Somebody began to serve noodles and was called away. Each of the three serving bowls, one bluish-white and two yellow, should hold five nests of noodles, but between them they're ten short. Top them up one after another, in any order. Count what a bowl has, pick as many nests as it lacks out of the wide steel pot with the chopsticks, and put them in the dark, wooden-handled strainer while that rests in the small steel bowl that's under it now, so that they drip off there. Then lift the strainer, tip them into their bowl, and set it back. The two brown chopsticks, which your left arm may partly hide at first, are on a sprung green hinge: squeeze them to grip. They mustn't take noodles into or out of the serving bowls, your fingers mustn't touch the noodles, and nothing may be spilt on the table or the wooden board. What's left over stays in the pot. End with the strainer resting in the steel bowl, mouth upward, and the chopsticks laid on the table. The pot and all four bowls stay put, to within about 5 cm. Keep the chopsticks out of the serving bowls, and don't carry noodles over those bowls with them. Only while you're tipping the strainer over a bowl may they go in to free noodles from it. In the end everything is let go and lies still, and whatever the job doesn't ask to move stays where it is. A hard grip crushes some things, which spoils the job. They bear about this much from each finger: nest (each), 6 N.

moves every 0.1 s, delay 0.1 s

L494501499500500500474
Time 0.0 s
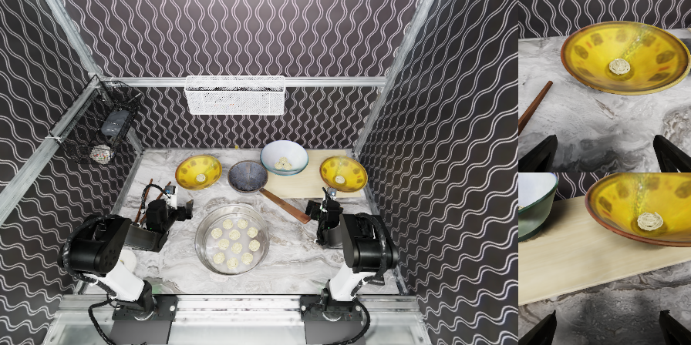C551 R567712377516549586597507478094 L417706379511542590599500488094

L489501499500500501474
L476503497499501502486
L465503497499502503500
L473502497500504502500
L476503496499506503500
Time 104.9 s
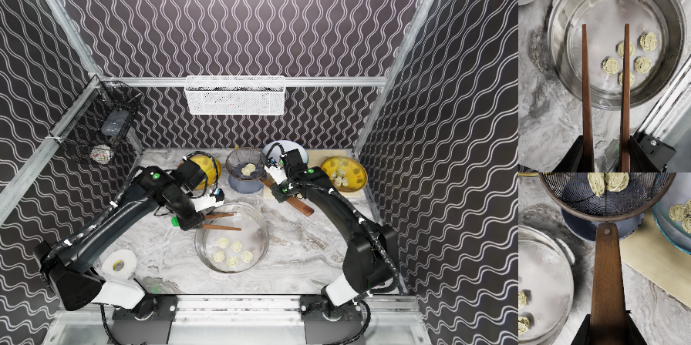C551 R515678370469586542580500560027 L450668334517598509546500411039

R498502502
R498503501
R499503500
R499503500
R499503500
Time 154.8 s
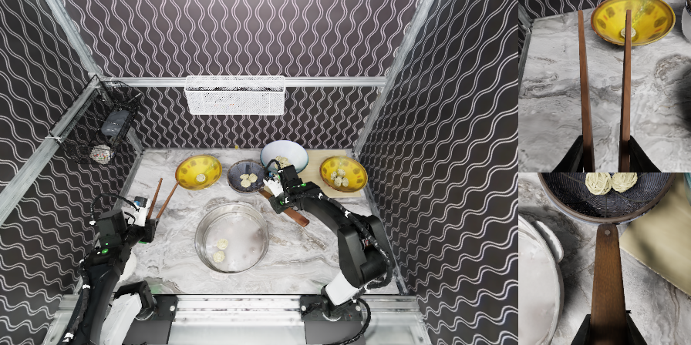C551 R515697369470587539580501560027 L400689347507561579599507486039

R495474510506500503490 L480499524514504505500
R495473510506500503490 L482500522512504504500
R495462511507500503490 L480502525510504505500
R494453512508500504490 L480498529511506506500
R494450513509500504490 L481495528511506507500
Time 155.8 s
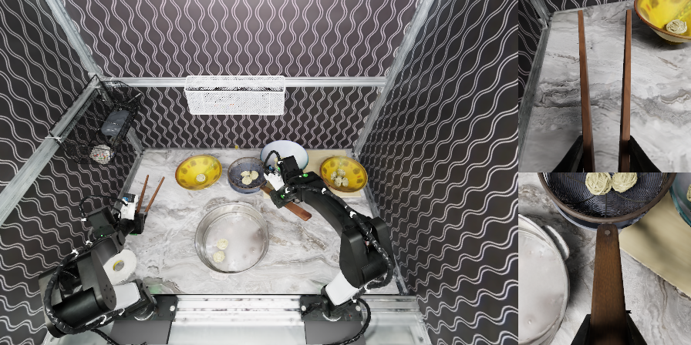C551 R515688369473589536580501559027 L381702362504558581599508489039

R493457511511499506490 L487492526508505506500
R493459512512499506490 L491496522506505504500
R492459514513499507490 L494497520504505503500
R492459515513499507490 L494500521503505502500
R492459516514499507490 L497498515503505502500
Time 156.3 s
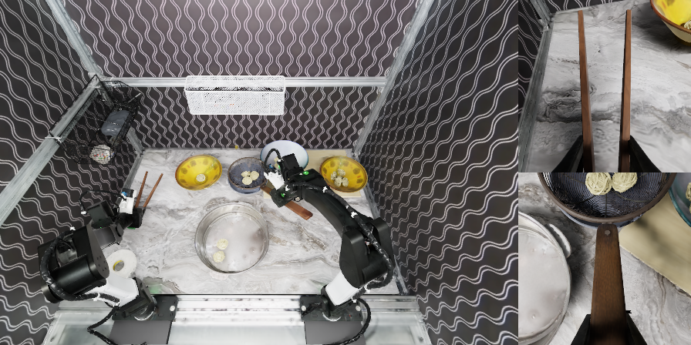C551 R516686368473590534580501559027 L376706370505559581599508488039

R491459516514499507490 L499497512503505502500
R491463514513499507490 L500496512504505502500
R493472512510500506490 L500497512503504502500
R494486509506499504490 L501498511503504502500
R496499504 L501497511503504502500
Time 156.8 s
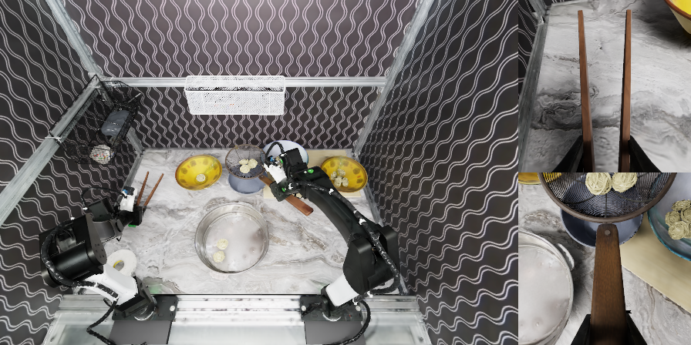C551 R514676371469584544580498559027 L374710373507561579599506487039

R498505500 L501495510503504502500
R499506499 L501495510503504502500
R499506500 L502496509503504502500
R500506500 L502497508503504502500
R500506500 L503496506503504502500
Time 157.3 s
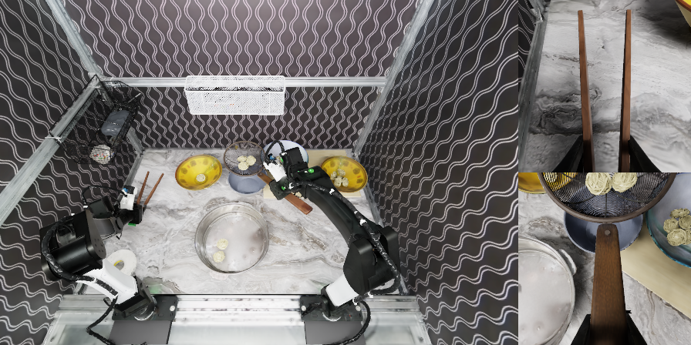C551 R514675372467583546580499560027 L373712375507562578599505487039

R500506499 L503493506504504502500
R500506499 L503491506504504502500
R500506499 L504491506504504502500
R501506499 L504492506504504502500
R501505499 L504493505504503502500
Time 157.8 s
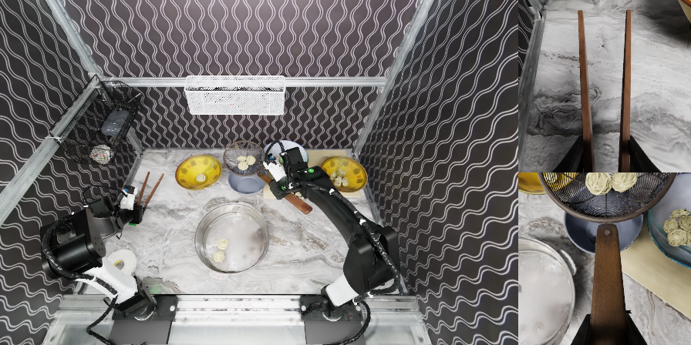C551 R513675372467583546580499560027 L373712375508562578599505486039

R501504499 L502494504503502502500
R500502499 L502495502502502501500
L501497501
L501498500
L500498500
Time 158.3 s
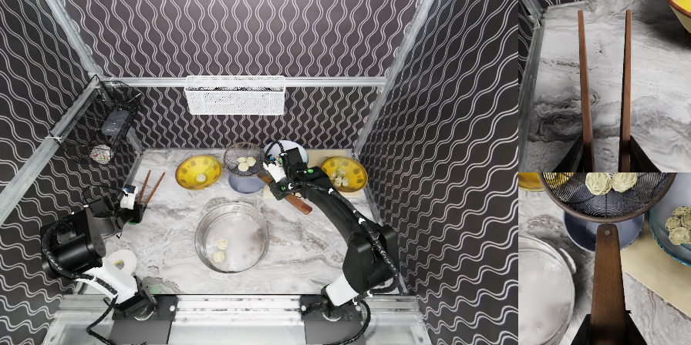C551 R513676372467583545580499560027 L374711376509560579598506484039

L499498500
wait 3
R501503500 L503495496
R501506499 L506492492500498500500
R500512499499500501490 L513484482499497498500
R499516499 L520483472496495496500
R499512501 L520493470494495495500
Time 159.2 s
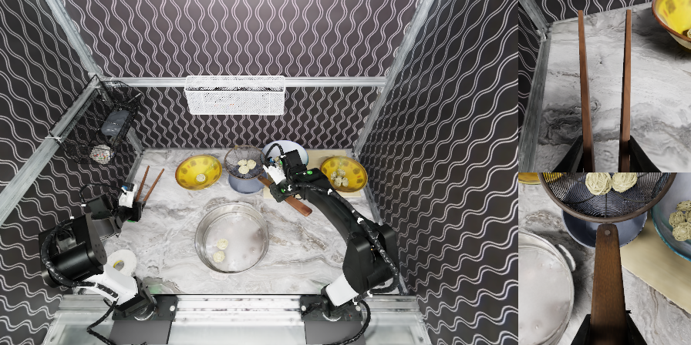C551 R514679371468584543580500560027 L375704376508556582598510483039

R497511502502500503490 L521498468491494494500
R497509503502500503490 L523503464488493492500
R496511504503500504490 L527502460487493491500
R497506504502500503490 L520506467488493493500
R497505504502500503490 L521510467486494492500
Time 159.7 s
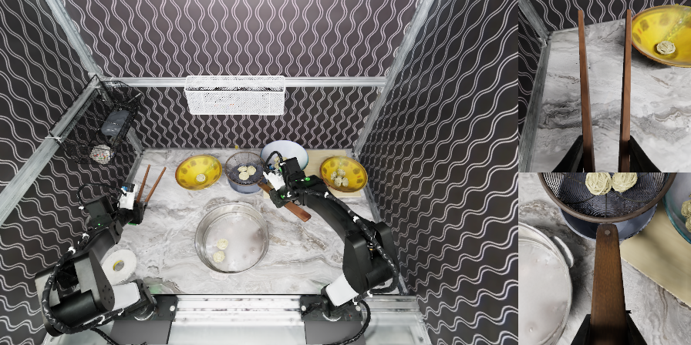C551 R514687369467585542579501561027 L384692367508556583599508485039

R497504505502500503490 L524515464483495492500
R498508504502500503490 L529511460483496491500
R499507503 L521510468486496493500
R499506503 L521511468485496493500
R499504504 L524511468483496493500
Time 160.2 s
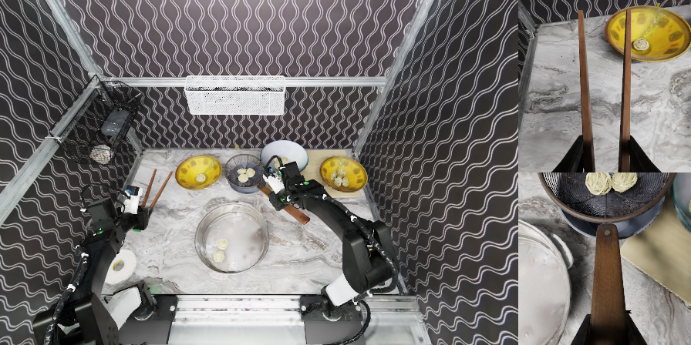C551 R513691369466584542579502561027 L394688357511561578599502484039

R499504504 L530503466483497494500
R500503504 L519500474487496496500
R501504503 L516500473486496496500
R501504502500501501490 L518503469483497496500
R501505501499501501490 L522500465482498497500
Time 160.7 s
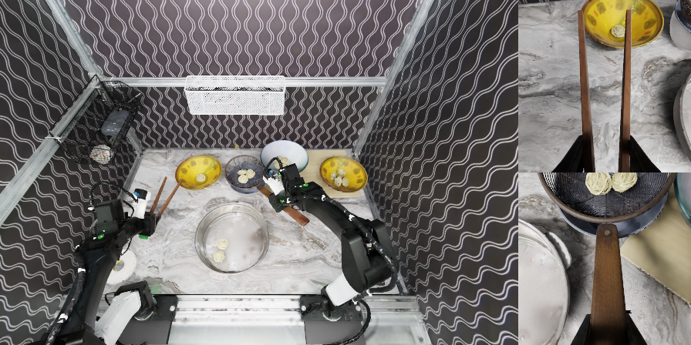C551 R513693369466584542579502561027 L405685349517569570598495481039

R502506500498501500490 L525496462482500499500
R502507499 L522497460480500501500
R503507498498501500490 L517501462479499502500
R503507498497501500490 L515502461477500504500
R503506498 L515501459476502505500
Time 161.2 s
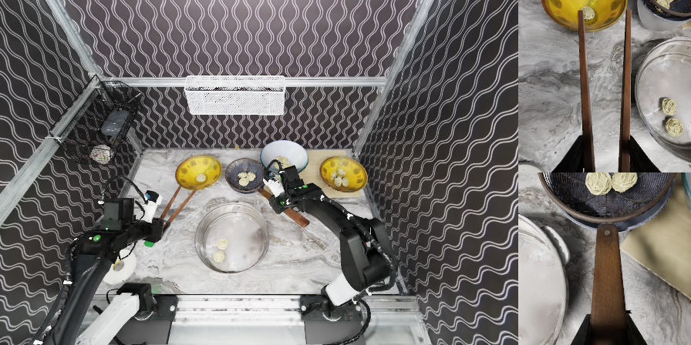C551 R514695368466585540579502561027 L418678338525578558595491472039

R503505498497501499490 L511502464478501506500
R502505497 L512503464477502508500
R502505497 L513504463476504510500
R502504497 L516503464476507513500
R502504497 L515504468477507515500
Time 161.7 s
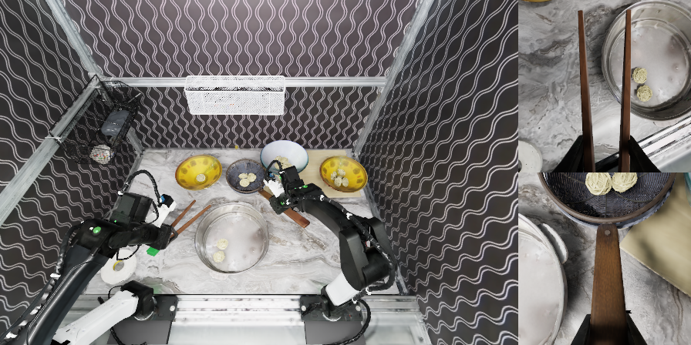C551 R514696368467586540579502561027 L429674326528589536591489459039

R502504497 L513508472478508517500
R502504497 L511510476480508519500
R502504497498501499536 L508512480483507519500
R502504497498501499536 L507511483485507518500
R502504497497501499529 L504514486487505517500
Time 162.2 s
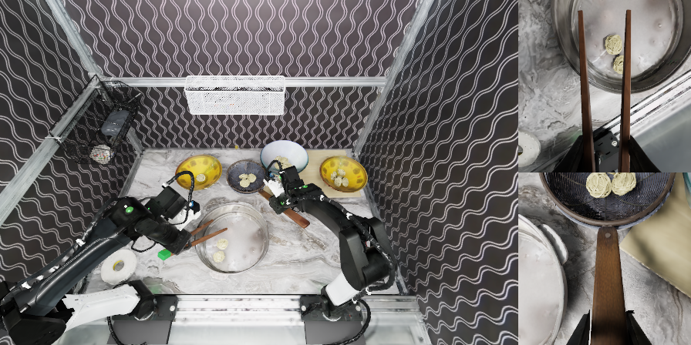C551 R514696369466585541579502561047 L441675318518598510582491444039

R504507493495501498500 L503515489488505517500
R504507492495500498500 L501517492490503516500
R504507493495500498500 L500516494491502515500
R504506494496500498500 L497516496492501514500
R503505496497500499500 L495514498493500514500
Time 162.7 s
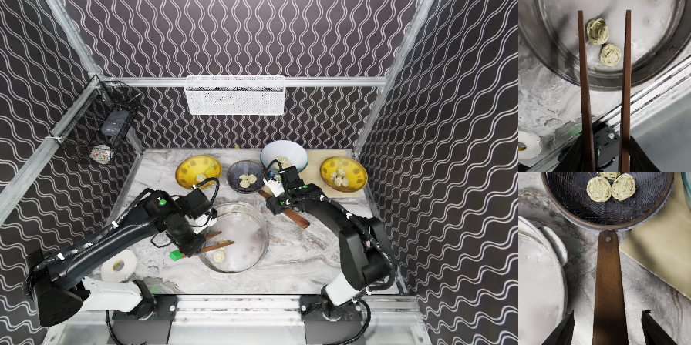C551 R514696369467585540579503561061 L448679316507600498577493437039

R502502498 L492511498495499512500
L491510498495499511500
L490509498495498511500
L491510499495498511500
L491511499495498512500
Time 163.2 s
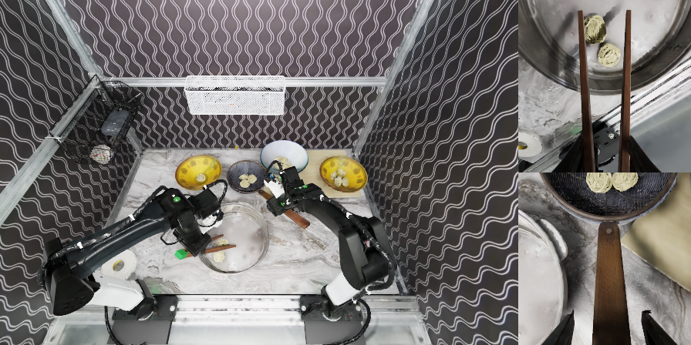C551 R515697368467586538580503561061 L450683317502600493577494436039

L490511499495498512500
L490508498496498511500
L489507498496498510500
L489506497497498510500
L488505497497498510500
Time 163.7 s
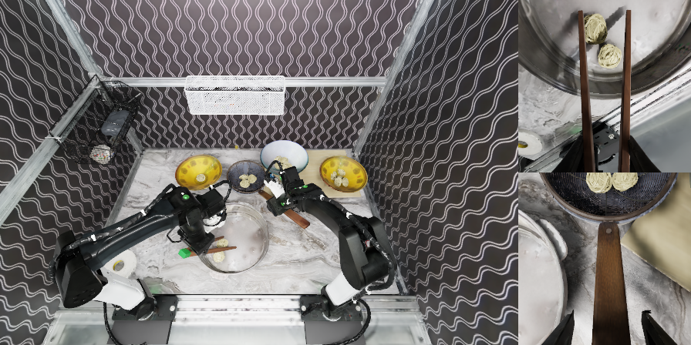C551 R515697368467586538580504560061 L451685318499600490577494436039

L488505497497498509500
L487504496497498509500
L487504496497498509500
L487504496497498509500
L488504496497498508500
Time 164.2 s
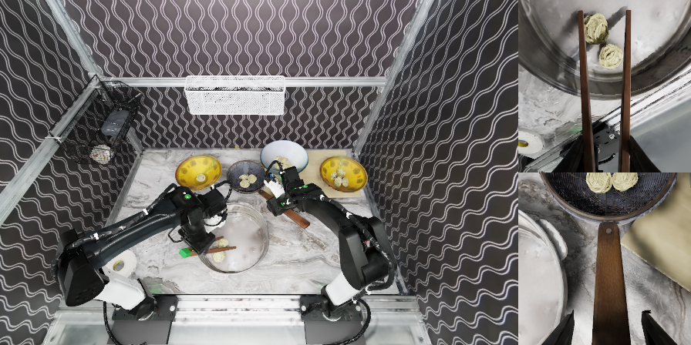C551 R515697368467586538580504560061 L451685318497599490577496437039

L490502496498499506500
L493500497499499504500
L495500498
L498500499
hold
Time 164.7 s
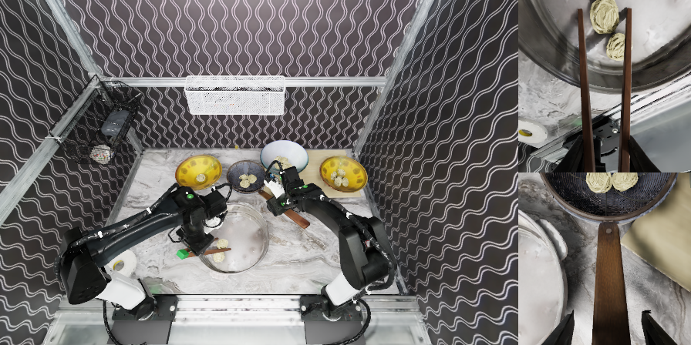C551 R515697368467586538580504560061 L448686317491599488578499438039

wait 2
L499499498500501499500
L497498497501501498500
L497498496
L496499496
L496500496500501499500
L496501496
L497501496
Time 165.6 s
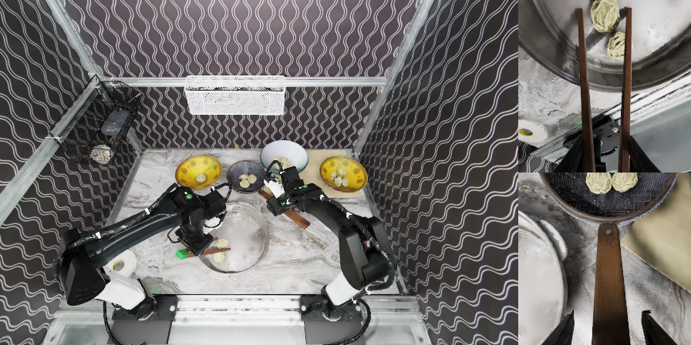C551 R515697368467586538580503561061 L448686317491599488578500438039

L497501496
L497501496500501500488
L497501496500500500488
L498500497500500499493
L498500498
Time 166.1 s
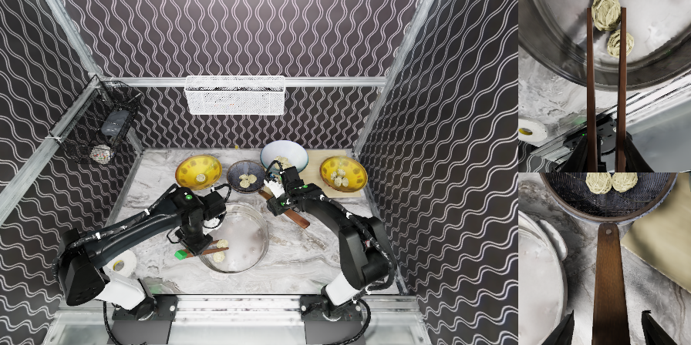C551 R515697368467586538580503561061 L447686316491599488578500438032

hold
hold
L501500501500500499506
hold
L500497499502501498500
L498494498503501497500
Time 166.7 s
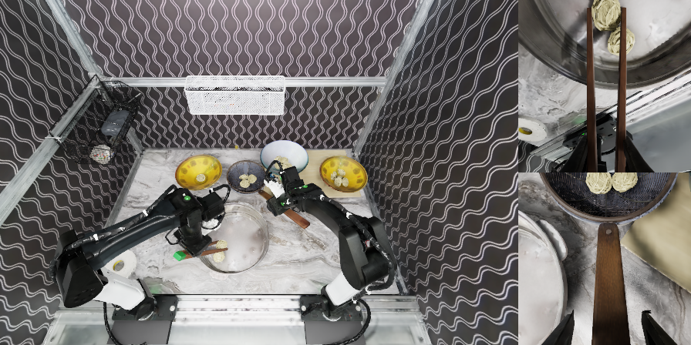C551 R515697368467586538580503561061 L447686316491599488578500438032

L496486498506500494500
L495480499508499491500
L500475509509497490500
L504473518509495490500
L508477524507495493500
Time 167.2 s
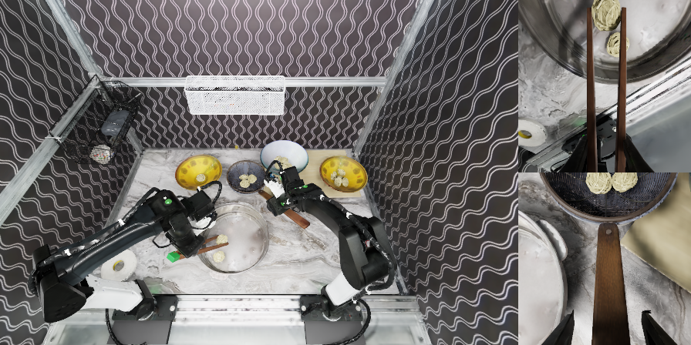C551 R515697368467586538580503561061 L445679315501600497579497439032

L511480524507496494500
L510488517504498496500
L507495511
L505498508
L505498508
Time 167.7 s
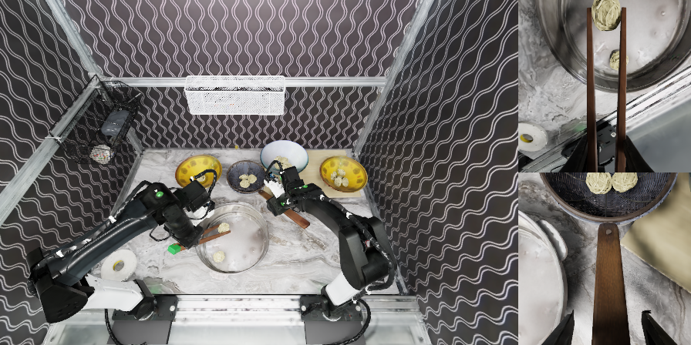C551 R515697368467586538580503561061 L447674320506600502581496442032

L505498508
L505498508
L505498507
L504498505
L503498503
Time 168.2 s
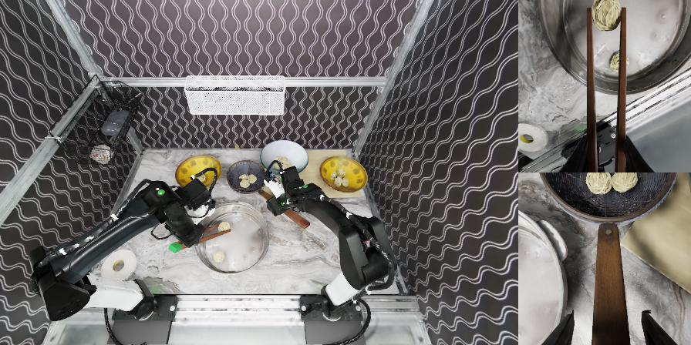C551 R515697368467586538580503561061 L447674321506600502582496443032

L502499502
hold
hold
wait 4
R500502500500501501500 L503499506501499499500
R500503501 L505497512
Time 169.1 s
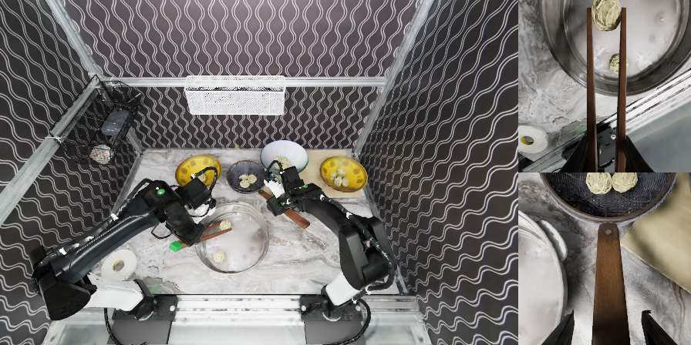C551 R515697368467586538580503561061 L448674322507600503582496442032

R500504501499501502500 L510494524503497498500
R501505500498502503500 L514491533504495497500
R501506499498502503500 L514492531504496497500
R500506498 L514492533504496496500
R499507497 L514492534504496496500
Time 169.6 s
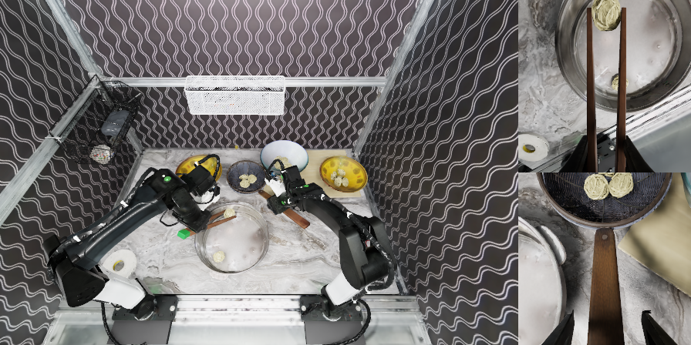C551 R515696369465585540580505560061 L452671332510599507584495446032

R500508495 L515492535504495496500
R500508495 L517495537504496496500
R501509495 L518497538504496497500
R501508495 L517498538504496497500
R501505496 L518500540504496497500
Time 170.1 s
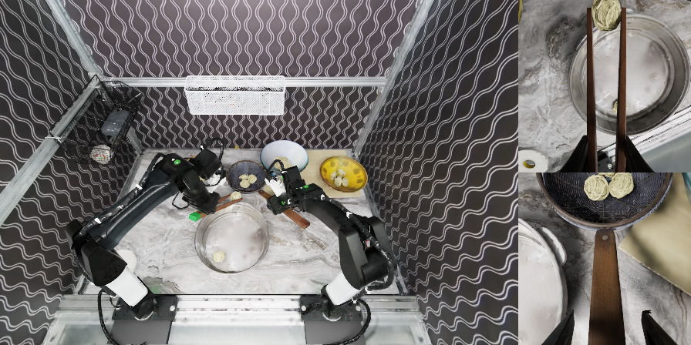C551 R514697369465585539581506559061 L459668347513598512587494451032

R500502498 L517502540503496497500
L517503542503496497500
L517508541502496498500
L517512540502496498500
L517514536501497499500
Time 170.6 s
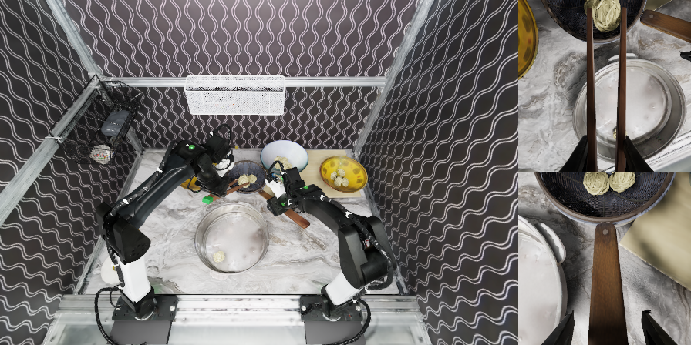C551 R515698368465585539581507559061 L466670364515597517589494455032

L515520533500497500500
L514524530498497501500
L508523520497497501500
L504518511497498501500
L500510502498498501514
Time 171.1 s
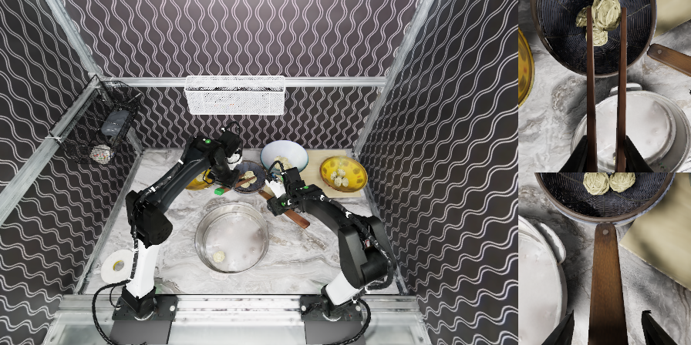C551 R515698368465585539581507559061 L471678376514598516590494457032

L501502500499499500506
hold
L501502500500499500495
L500504499
L500504498
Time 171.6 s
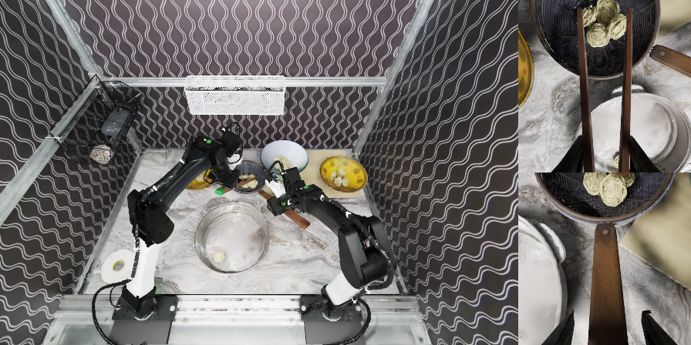C551 R515698368465585539581507559061 L471679377514598516590494457040

L500504498
L499500495
L497495492500500500500
L491485483503500498500
L485474475505501496500
L477464471510501493500
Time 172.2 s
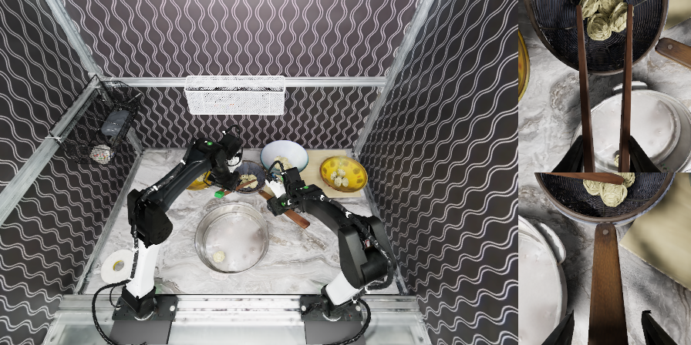C551 R515698368465585539581507559061 L469681374513598513590494458040

L473461473513500491500
L475469478513500491500
L472480484513500492500
L471490487512500493500
L467495485512500493500
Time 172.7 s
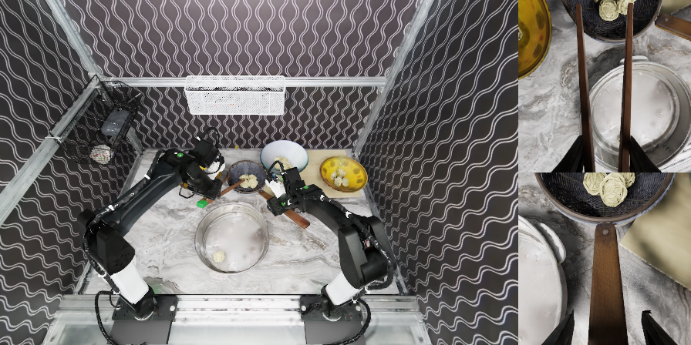C551 R515698368465585539581507559061 L457673362519595523591492459040

L478492491511501494500
R500500500500500500460 L479490492512501493500
R500500500500500500460 L478491491513501493500
R500500500500500500460 L468496486513500493500
R500500500500500499473 L478492490511501495500
